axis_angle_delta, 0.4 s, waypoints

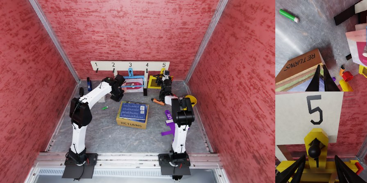R 591 -273 219, 100 -1 0, -1 -100 -6, 69. L 406 80 131, 19 -10 -98, 85 -49 21, 10. Camera -125 -63 881, 63 0 -77, 1 -100 0

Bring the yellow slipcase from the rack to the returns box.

right position: 0.0 0.0 0.0; gripper: 7.0
left position: -1.3 0.2 -0.2; rotation: 0.27 0.96 0.07 2.2; gripper: 0.9
